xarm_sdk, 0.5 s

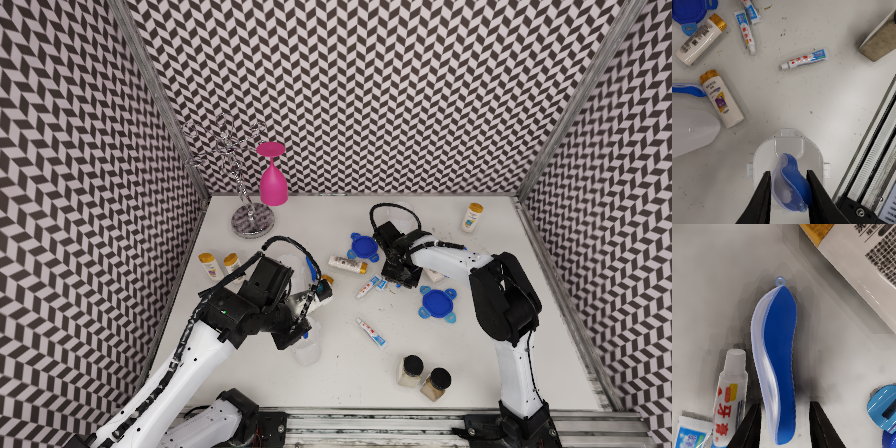R 382 -96 17, 21 -11 -97, -38 -92 2, 31. L 176 161 193, 27 -41 -87, -87 -48 -4, 26. Camera -112 75 887, 63 2 -78, 1 -100 -2
right.set_servo_cartesian([382.4, -95.8, 17.4, 178.9, -13.6, -22.3])
right.set_gripper_position(283)
left.set_servo_cartesian([176.1, 160.8, 193.1, -177.3, -29.5, -62.3])
left.set_gripper_position(233)

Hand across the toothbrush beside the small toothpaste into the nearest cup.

right.set_servo_cartesian([386.9, -94.9, 3.3, 180.1, -13.7, -22.6])
left.set_servo_cartesian([182.9, 157.5, 133.5, -175.3, -24.9, -61.7])
left.set_gripper_position(144)
